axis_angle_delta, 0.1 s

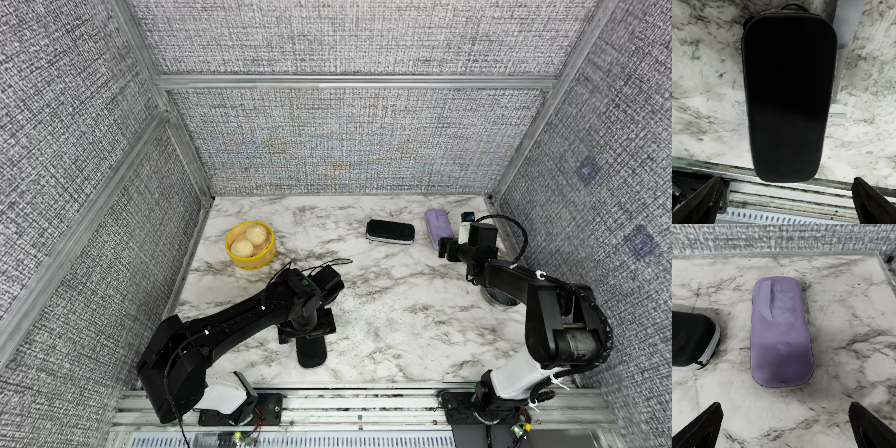R 443 -316 102, 79 -2 -61, -3 -100 0, 91. L 156 140 101, 0 0 -100, 21 -98 0, 90. Camera -123 68 887, 64 0 -77, 0 -100 0

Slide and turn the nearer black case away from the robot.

right position: -0.1 0.0 -0.1; rotation: 0.00 0.22 0.97 0.5; gripper: 9.2
left position: 0.1 -0.6 -0.9; rotation: -0.72 -0.69 -0.01 1.5; gripper: 9.0
